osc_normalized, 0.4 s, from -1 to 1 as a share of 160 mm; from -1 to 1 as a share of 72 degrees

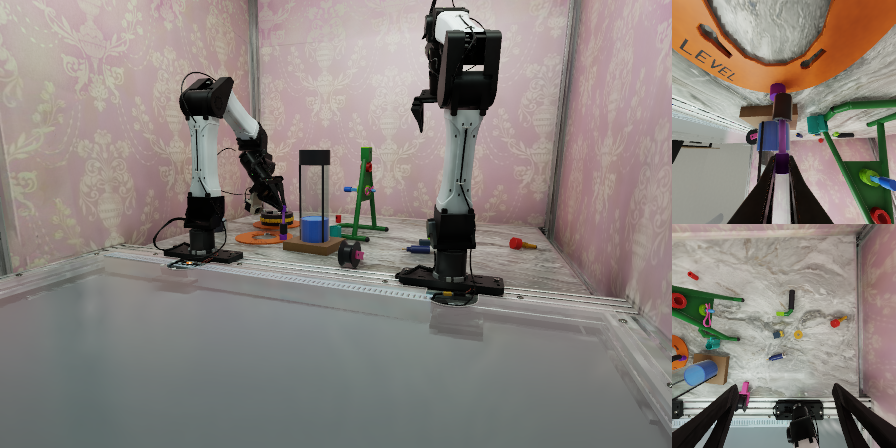R 258 -246 329, 42 1 -91, -1 -100 -1, 94. L 232 202 106, -14 -65 -75, 98 -22 1, 13. Camera -796 -343 273, 92 33 -19, 34 -94 0

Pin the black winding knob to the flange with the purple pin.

[0.000, 0.000, 0.000, 0.000, 0.000, 0.000, -1.00, -0.012, -0.004, -0.044, -0.010, -0.004, 0.001, 1.00]
